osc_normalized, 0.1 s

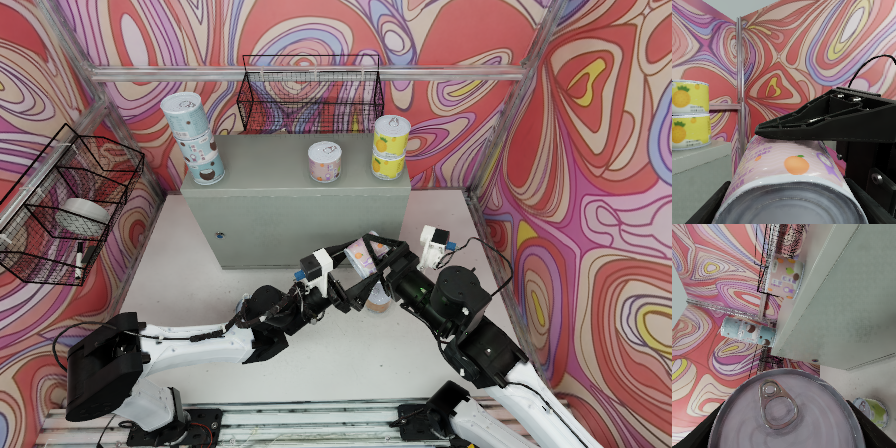R 231 -135 367, 80 60 -5, 11 -23 -97, 75. L 213 -118 361, 45 -80 39, -87 -49 0, 75. Camera -119 -64 880, 63 -1 -78, -2 -100 -1

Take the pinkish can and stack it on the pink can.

[-0.003, 0.003, 0.013, 0.004, -0.006, 0.006, -0.24, 0.006, -0.007, -0.006, 0.006, 0.003, 0.000, -1.00]
